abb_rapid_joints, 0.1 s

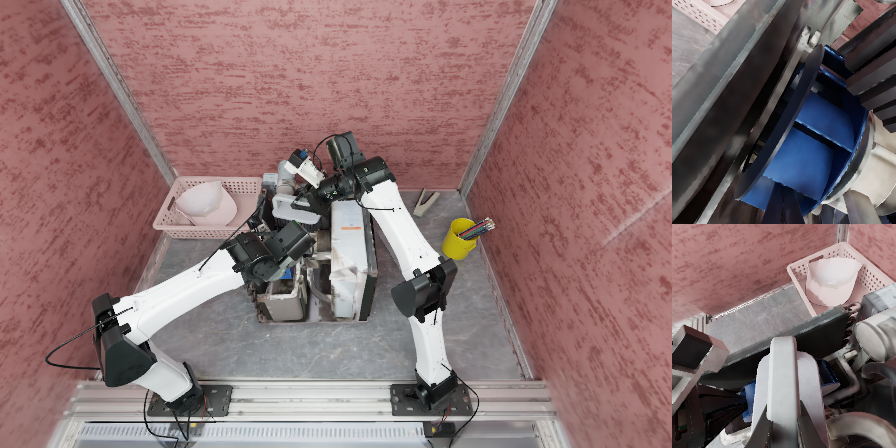R joints 28 120 141 -69 -43 -20, 381 32 332, 11 82 -56, 92 -30 -24, 15. L joints -52 91 88 -62 -34 -77, 298 77 225, 64 8 -76, 44 -85 28, 0. Camera -121 -68 885, 62 0 -79, 0 -100 0
T_ROB_R: MoveAbsJ [28.2,120.3,141.0,-68.7,-42.5,-19.9], vmax, fine, tool0;
T_ROB_R: g_MoveTo 15.1;
T_ROB_L: MoveAbsJ [-51.8,91.3,87.7,-62.1,-33.9,-77.2], vmax, fine, tool0;
T_ROB_L: g_MoveTo 0.0;

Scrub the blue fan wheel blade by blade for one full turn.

T_ROB_R: g_MoveTo 0.0;
T_ROB_L: MoveAbsJ [-50.8,93.3,88.6,-62.0,-34.8,-78.0], vmax, fine, tool0;
